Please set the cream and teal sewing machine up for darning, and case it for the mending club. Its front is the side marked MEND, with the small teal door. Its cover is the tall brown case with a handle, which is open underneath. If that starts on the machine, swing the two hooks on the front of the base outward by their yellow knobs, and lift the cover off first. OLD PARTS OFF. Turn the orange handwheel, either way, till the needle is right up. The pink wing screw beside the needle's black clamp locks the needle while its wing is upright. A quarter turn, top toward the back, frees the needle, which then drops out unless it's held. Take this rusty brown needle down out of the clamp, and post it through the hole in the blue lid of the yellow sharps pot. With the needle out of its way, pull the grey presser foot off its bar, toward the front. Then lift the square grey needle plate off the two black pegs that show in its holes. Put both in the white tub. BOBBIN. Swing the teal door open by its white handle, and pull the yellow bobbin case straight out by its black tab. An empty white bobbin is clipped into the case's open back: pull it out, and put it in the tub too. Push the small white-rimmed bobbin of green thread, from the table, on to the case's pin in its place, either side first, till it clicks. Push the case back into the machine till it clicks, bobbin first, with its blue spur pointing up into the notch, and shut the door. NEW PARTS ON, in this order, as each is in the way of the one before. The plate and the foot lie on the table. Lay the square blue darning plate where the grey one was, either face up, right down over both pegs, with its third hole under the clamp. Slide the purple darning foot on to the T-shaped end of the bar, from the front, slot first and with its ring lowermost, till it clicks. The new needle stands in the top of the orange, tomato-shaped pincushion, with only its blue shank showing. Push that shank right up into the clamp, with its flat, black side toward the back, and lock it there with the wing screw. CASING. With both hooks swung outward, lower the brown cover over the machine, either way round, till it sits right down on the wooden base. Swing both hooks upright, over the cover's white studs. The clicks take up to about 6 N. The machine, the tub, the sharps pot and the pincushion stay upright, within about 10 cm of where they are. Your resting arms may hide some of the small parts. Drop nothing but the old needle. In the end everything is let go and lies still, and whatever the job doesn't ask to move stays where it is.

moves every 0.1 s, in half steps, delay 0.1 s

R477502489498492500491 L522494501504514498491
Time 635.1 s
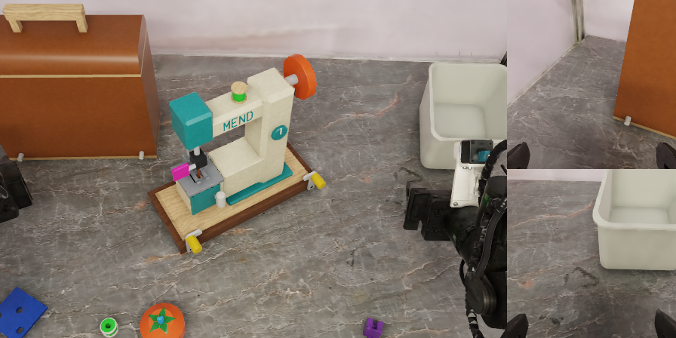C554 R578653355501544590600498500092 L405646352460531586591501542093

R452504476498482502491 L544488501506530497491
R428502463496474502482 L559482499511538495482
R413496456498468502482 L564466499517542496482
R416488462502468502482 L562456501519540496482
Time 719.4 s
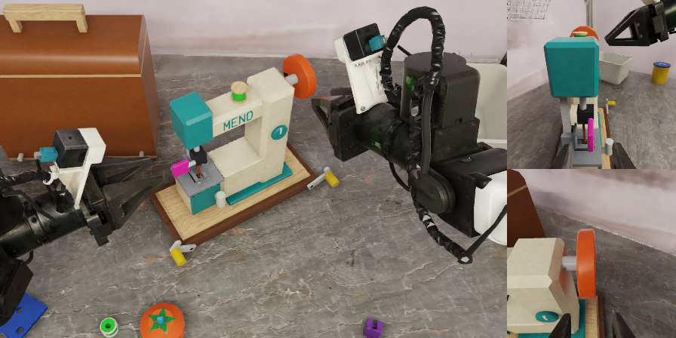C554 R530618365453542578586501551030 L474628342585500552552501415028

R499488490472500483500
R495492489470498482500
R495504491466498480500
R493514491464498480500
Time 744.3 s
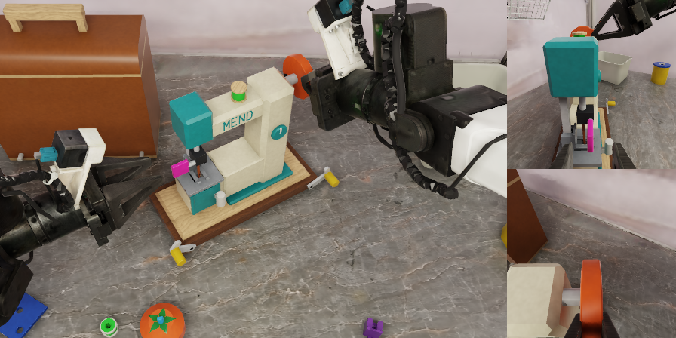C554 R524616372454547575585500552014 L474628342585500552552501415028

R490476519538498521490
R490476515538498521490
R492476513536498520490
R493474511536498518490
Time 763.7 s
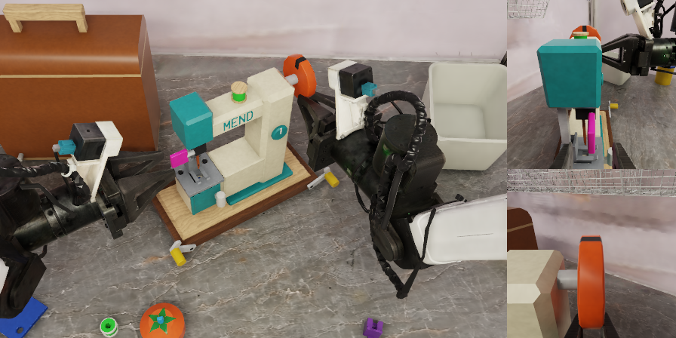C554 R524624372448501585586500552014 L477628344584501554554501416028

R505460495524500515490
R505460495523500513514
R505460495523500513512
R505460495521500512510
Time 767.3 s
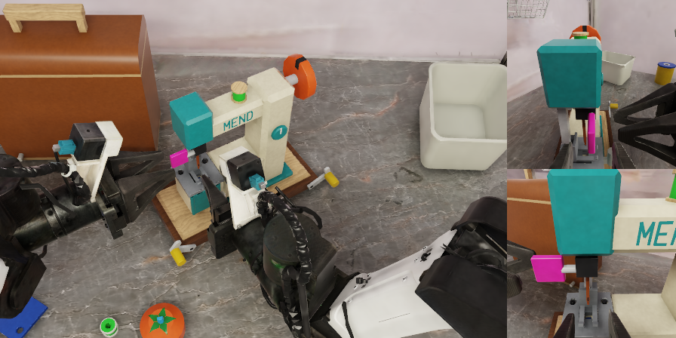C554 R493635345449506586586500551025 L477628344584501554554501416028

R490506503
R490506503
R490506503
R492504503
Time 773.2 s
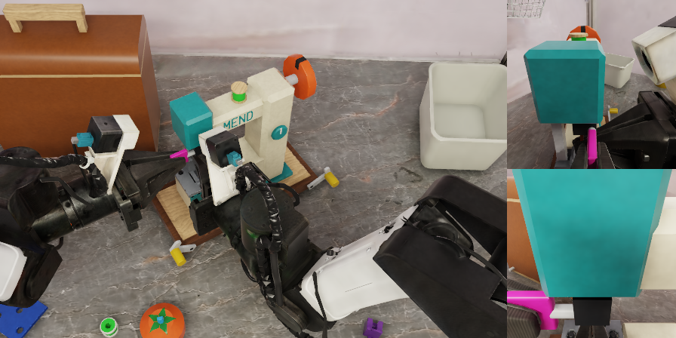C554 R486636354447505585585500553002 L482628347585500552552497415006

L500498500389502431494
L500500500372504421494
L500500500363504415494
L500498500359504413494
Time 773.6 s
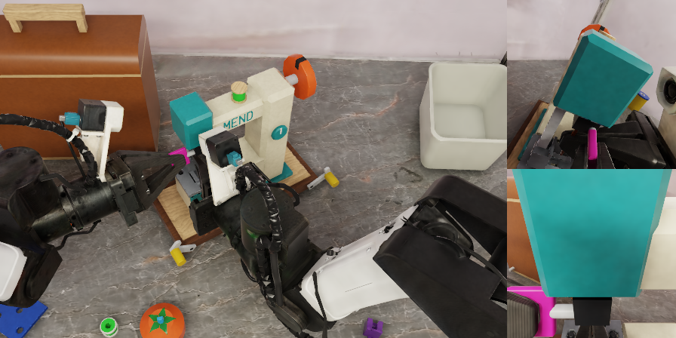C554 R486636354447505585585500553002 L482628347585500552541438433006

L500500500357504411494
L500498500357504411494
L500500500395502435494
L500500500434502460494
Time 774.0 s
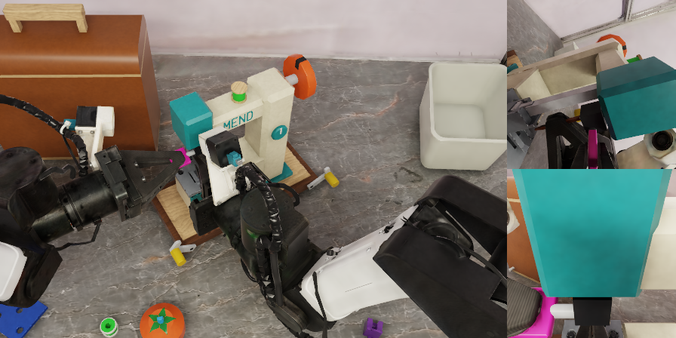C554 R486636354447505585585500553002 L482628347585500552507401488006

R500510500496500498498 L500500500466500478520
R500522500493500495498 L500500500483500488520
R500524502491500495498 L491500493491500493516
R500524502491500493498 L484496484496502496500
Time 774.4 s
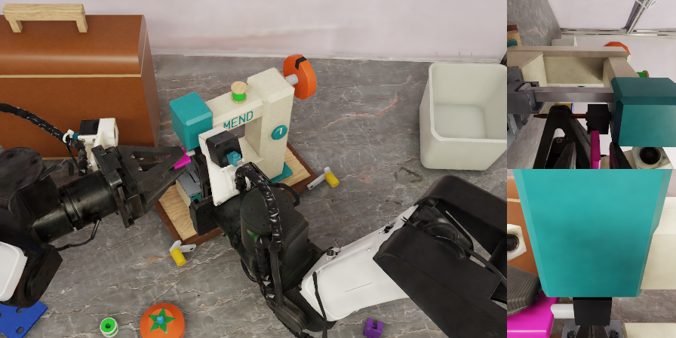C554 R486636354447505585585500553002 L482629347585500553499400502024

R500526502491500493498 L480494480
R500526502491500493498 L482496478
R500526500489500493498 L482490480
R502528496489500493498 L482484482506502499500
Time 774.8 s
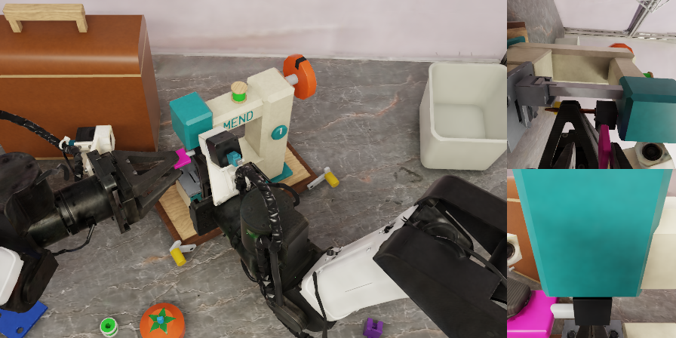C554 R486636354447505585585500553002 L480631346585501553498400505024

R503528494489500493498 L478484481506502499500
R505528493489500493498 L478484481
R505528495489500493498 L484484482
R504528496489500493498 L490484483506502501500
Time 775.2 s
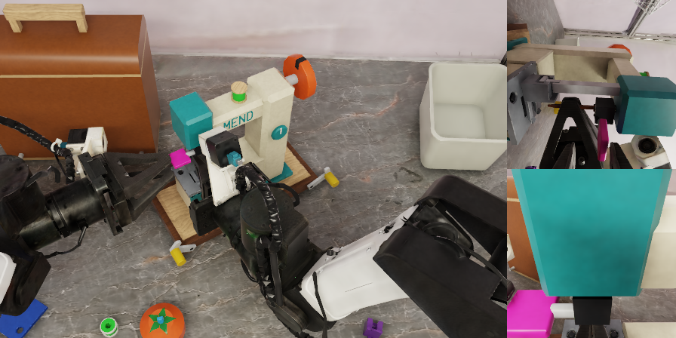C554 R486636354447505585585500553002 L477630345585501553498400505024

R504526496491500493498 L494486485506502501500
R504526496491500493498 L494486485
R504526496491500493498 L495492487
R504526496491500493498 L495492487
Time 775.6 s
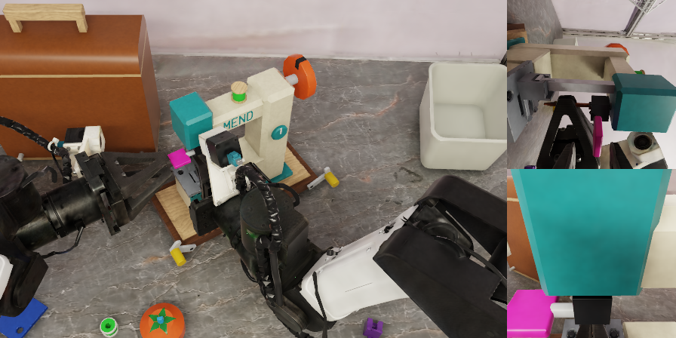C554 R486636354447505585585500553002 L477629345585500553498400504024

R502526496491500493498 L495492489
R502526496491500493498 L496494496
R504526496491500493498
R504524496491500493498
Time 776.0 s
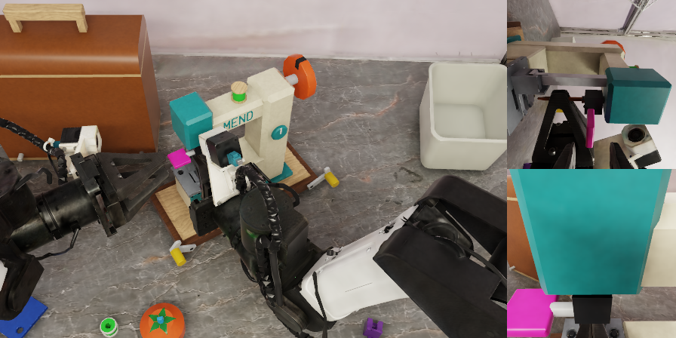C554 R486636354447506585585501553002 L477628343585499553498400502024

R504524496491500493498 L500504500
R502524496493500493498 L500504500
R502522496493500493498 L500504500
R504522496493500493498 L500504500
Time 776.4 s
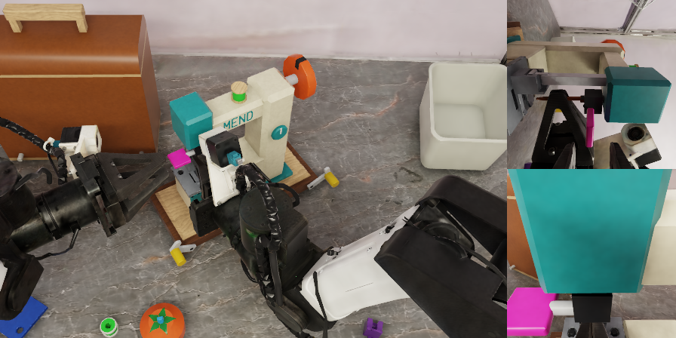C554 R486637354447506585585501553002 L477628343585499553498400502024

R504522496493500493498
R504522496493500493498
R504520496493500493498
R504520496493500493498
R504520496493500493498
R502520496495500495498
R502518496495500495498
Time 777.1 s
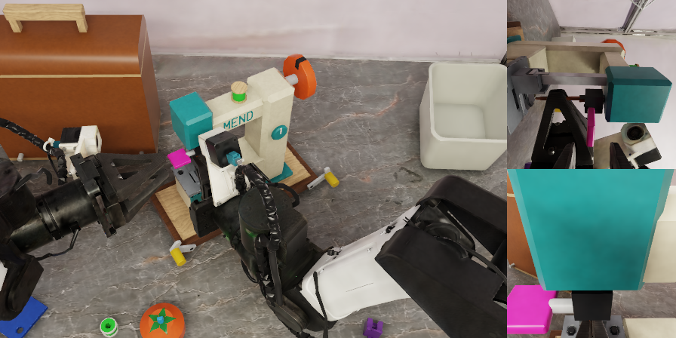C554 R486637354447507585585501553002 L477628343585499553498400502024

R504518496495500495498
R504518498495500495498
R504518498495500495498
R502516496495500495498
R502516496495500495498
R502516496496500496498
R504516498496500496498
R504514498496500496498
R502514496
R502514496
R502514496
R504512498
R504512498
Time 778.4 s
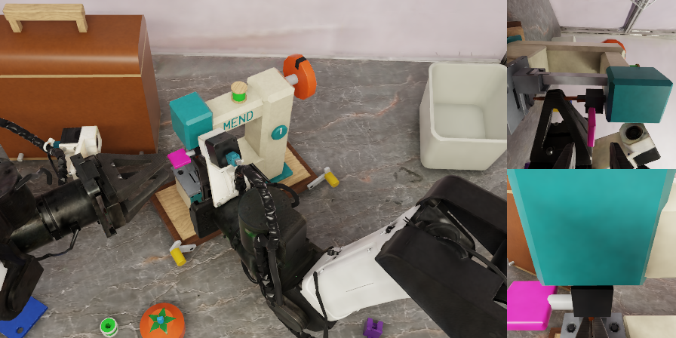C554 R486639354447510584585500553002 L477628343585499553498400502024

R502510498
R502494498
R502488500504502504498
R502488500504502504498
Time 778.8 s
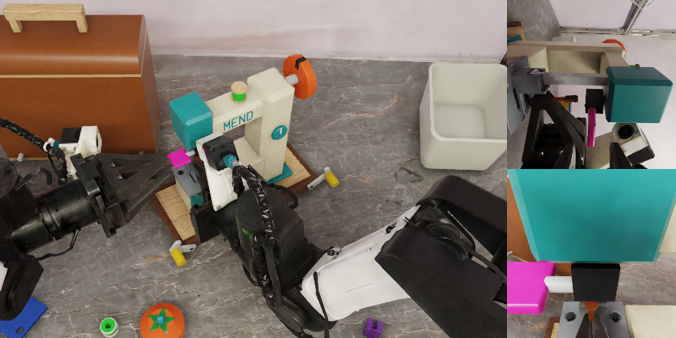C554 R486641353447513584585499553002 L477628343585499553498400502024

R502488500504502504498
R502488500
R502490500
R502490502
R500490502
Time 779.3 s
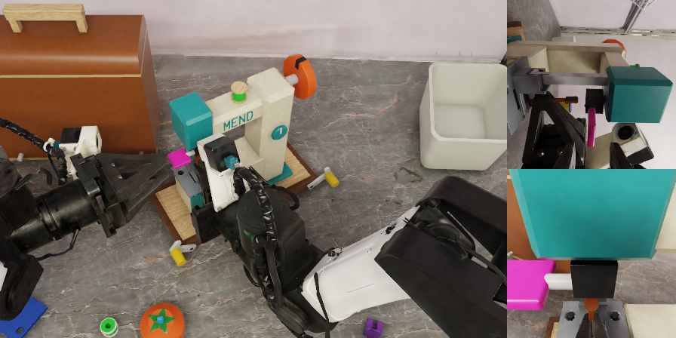C554 R487641353447512584585499553002 L477628343585499553498400502024

R500490502
R500492502
R500494502
R500496502
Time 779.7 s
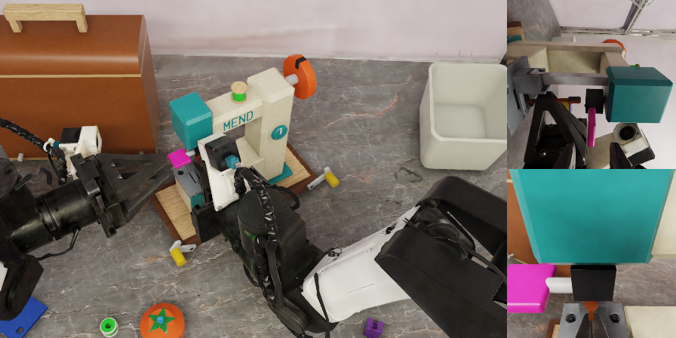C554 R487640353447511584585500553002 L477628343585499553498400502024

R500496502
R502506496495500493498
R505518493487500488498
R509514489486500486498
R514506487485500488498
R519502478487500490498
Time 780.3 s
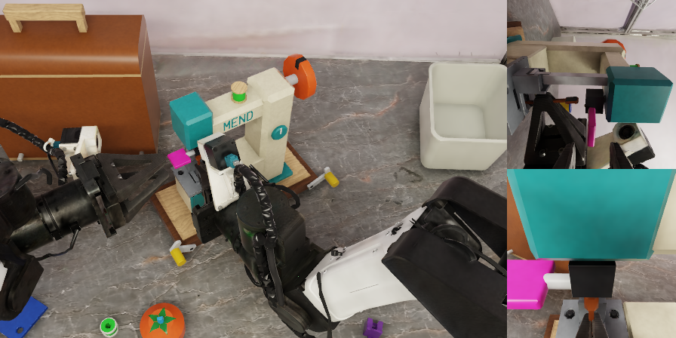C554 R487640353448515584585499553002 L477628343585499553498400502024

R524504471489500493498
R529508459489502491498
R530508453489502489498
R532496447489502489498
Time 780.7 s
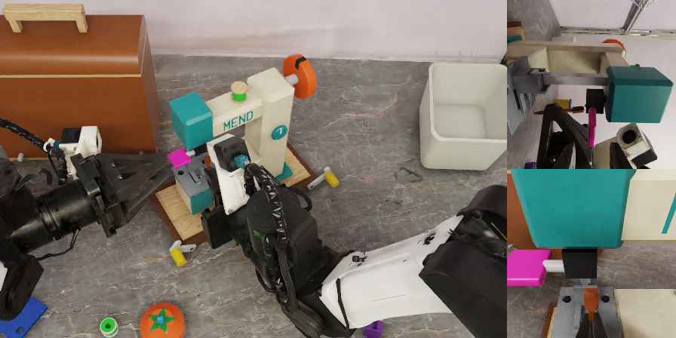C554 R492639348449520583585499552002 L477628343585499553498400502024

R537486444491502491498
R558488454493506493498
R576498467493510495498
R581510477493514493498
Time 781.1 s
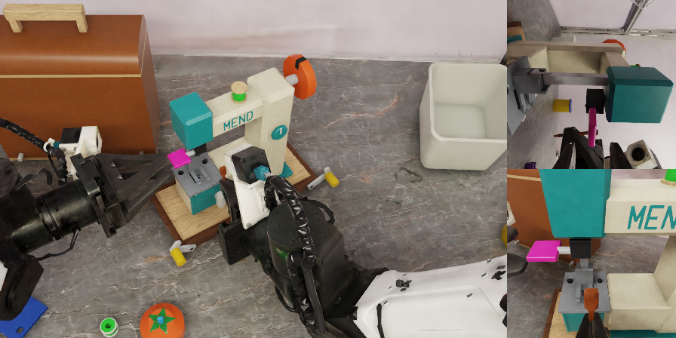C554 R499634340449520584586500552002 L477628343585499553498400502024

R588518486493516493498 L498502496504502504540
R594518491493518493498 L499506494509502509540
R600520492493518493498 L497506490513504512533
R571518492493514493498 L497504492513504512512
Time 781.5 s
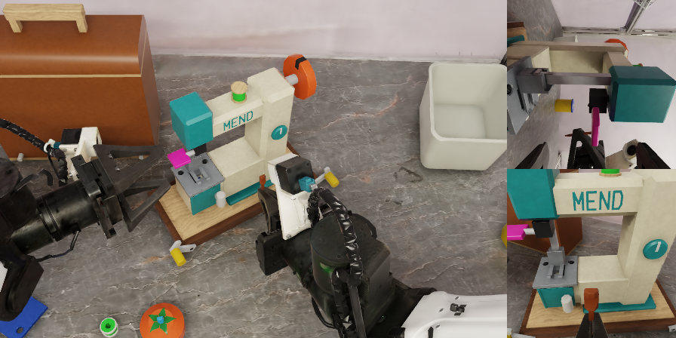C554 R513635338457522587590500544002 L477630343585501552501400501069

R570520490493512493498 L497500490518504514506
R572526488491510493498 L495496487524504517500
R590532484489512491498 L494494485528506519500
R564526487491508493498 L493488487524506515500
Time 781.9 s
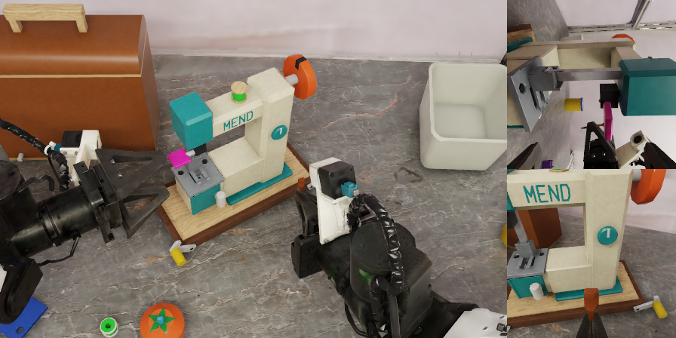C554 R526635338465523591593500536002 L476632342586504551508400495075

R558526485491504493498 L493484489528506515500
R562532483487504492498 L493486487530506518500
R581536479487506490498 L494490485534506520500
R585534480487508492498 L492490485536506522500
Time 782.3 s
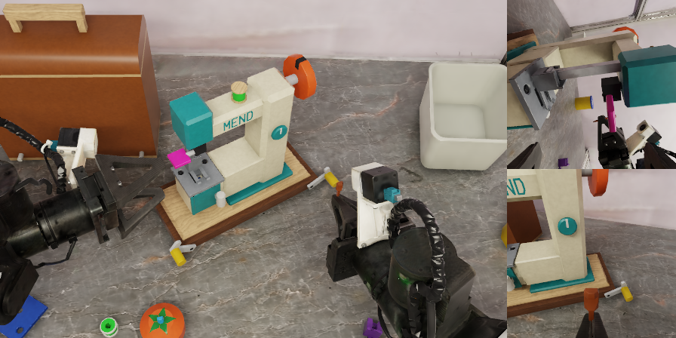C554 R538635337471523593596502529002 L476633341586506550516402485075

R581538477485504492498 L493492487538506523500
R575542479483502492498 L493494489538506523500
R573538478485502492498 L493496489537506525500
R571538478485500494498 L493496489537506525500
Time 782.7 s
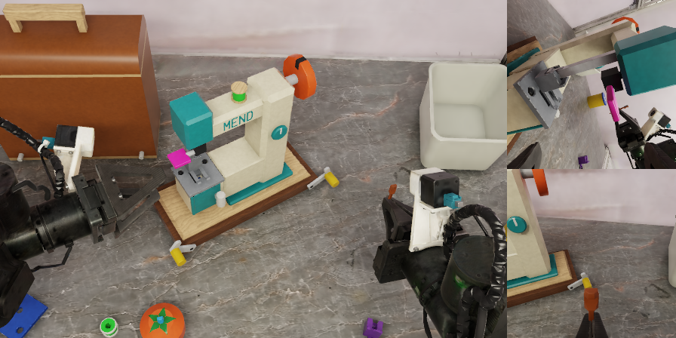C554 R554635336480523595598503520002 L475634340586508550525408471075

R567538478487498494498 L495494491537506525500
R567532480489498495498 L495496493538508523500
R561526481490498497498 L497498494535508524500
R558520485494498497498 L496498496535508524500
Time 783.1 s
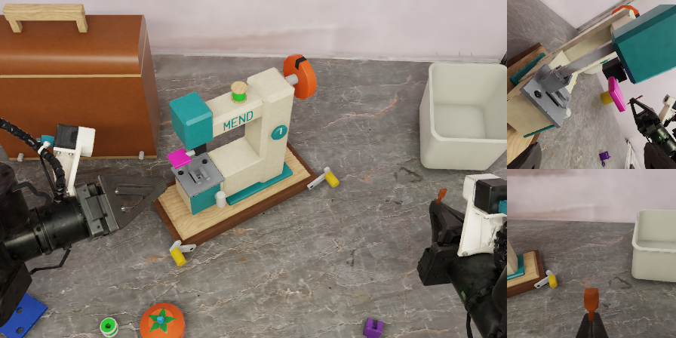C554 R569634334489522597599503511002 L474636339586511549535416458075

R558520485494498497498 L496500496535508524500
R560522487492498497498 L496496500538508523500
R562520487492500497498 L498494502538506523500
R529518489492494497498 L498490502530506516500
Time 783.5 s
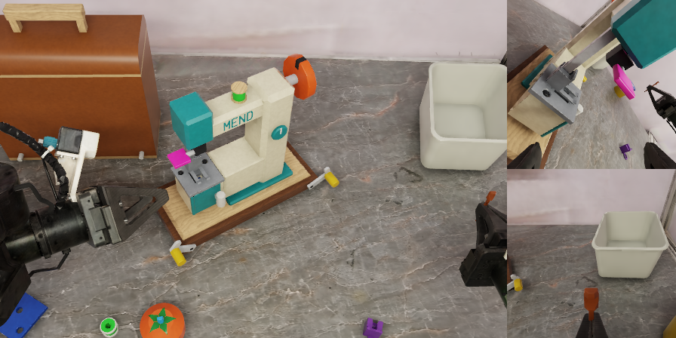C554 R584634333498520598600502502002 L474638339586515549543427447075

R529514493494494497498 L498492504530506518500
R539510496496496498498 L499494506530506520500
R567506496496504498498 L499496508532506522500
R544496499 L499492510526504515500
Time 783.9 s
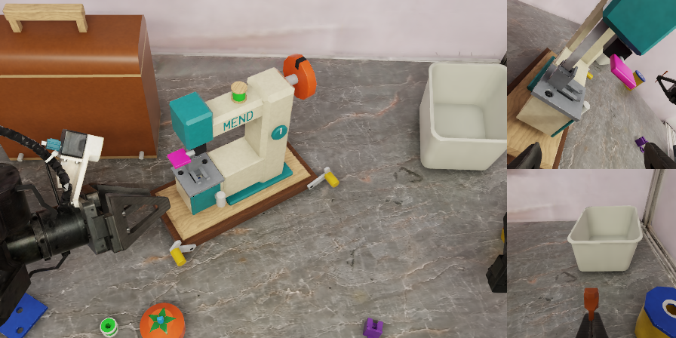C554 R594637331504524597600503495002 L474640338586517548547437438075

R542482503505500493498 L498488514528504515500
R550476504507504489498 L498488518530504518500
R568482502503510490498 L498492520532504520500
R560486503503508492498 L496492518528504517500
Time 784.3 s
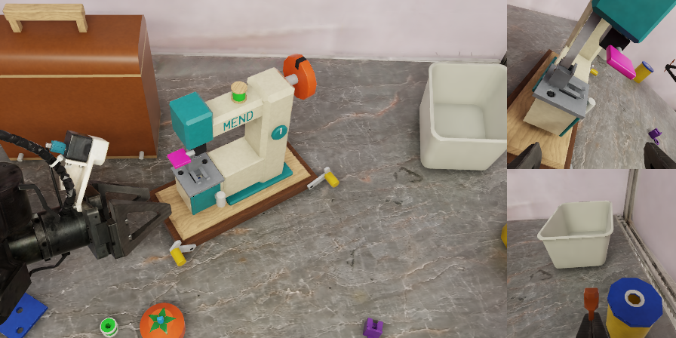C554 R604638330512524596599502487002 L474641339586519548550448431075

R545488511503502492498 L496498520532504520500
R536486518503500492498 L495500522531504524500
R530488522503498494498 L495500524532502522500
R515492524502496496498 L497498526531504524500
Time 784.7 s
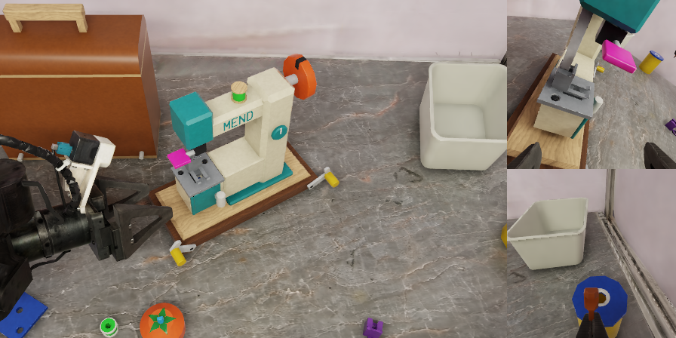C554 R612638331517525595598501483002 L473642340585522548553461424075

R505498523500494498498 L497498526532504522500
R499504522498494500498 L497498526530504522500
R498502520 L498496520526502517500
R496500516 L499496522528504519500
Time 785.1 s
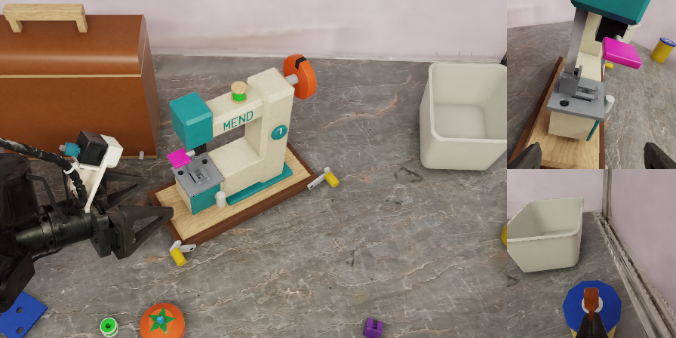C554 R613640333516526595599501483002 L473644342584524549554476420075

R499498512 L501496524532504522500
R501496508 L501494524526504519500
R499498508 L504492521526506517500
R499498508 L504488521526506517500
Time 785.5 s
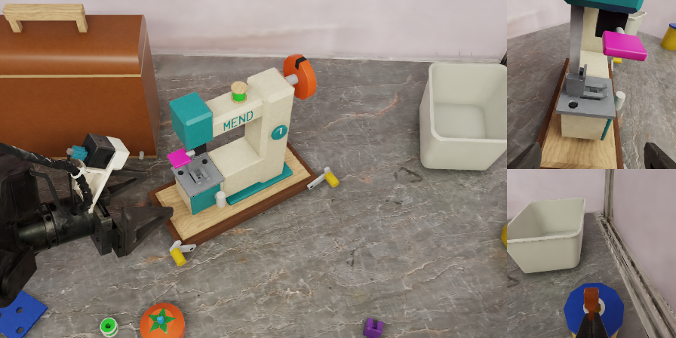C554 R613639333516525595599501483002 L472644344582526551555490417075

R499498508 L506488517521506512500
R499498508 L505488513515504508500
R500502504 L505488511510502503500
R498504502 L505490509506502501500
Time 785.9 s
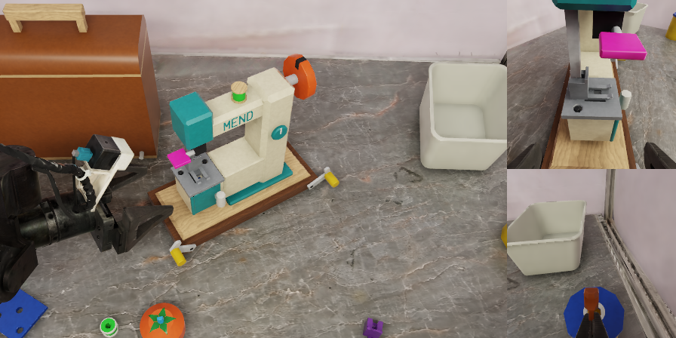C554 R613638334515525596599500484002 L472644345581527552554498416075

R498506500 L505488509506502501500
R498504500 L503488508506502501500
R498504498 L503486506
R500504498 L504490504
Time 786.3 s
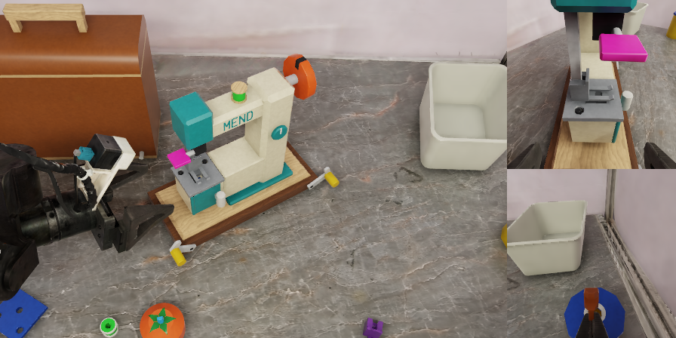C554 R613639335515525596599500484002 L473643346581526552554500416075

R500504498 L502494500
hold
hold
hold
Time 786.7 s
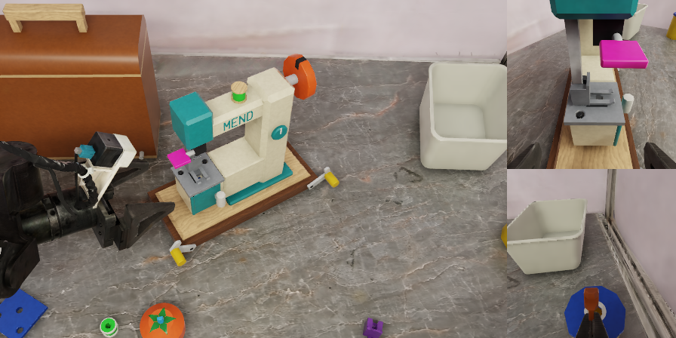C554 R613639334515526596599500485002 L473643346582526552553500415075

hold
L500496500
R506496515502502498498 L500496500
R515494528504502496498 L500496500
R517498540504502496498 L500496500
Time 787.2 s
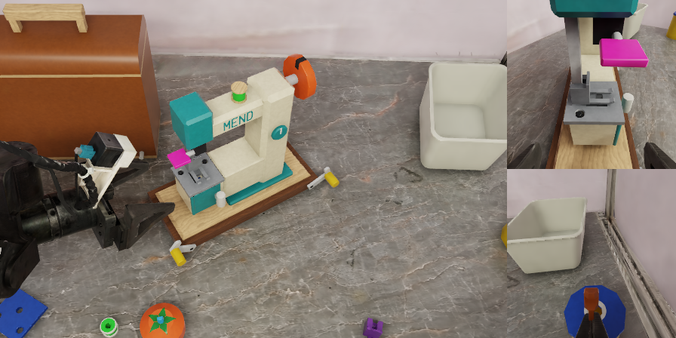C554 R613640336514527595599501485002 L473644346582526552553500415075

R517496544507502495498 L500496500
R511496542506502497498 L500496500
R508498537506502499498 L500496500
R507492527506502499498 L502496500
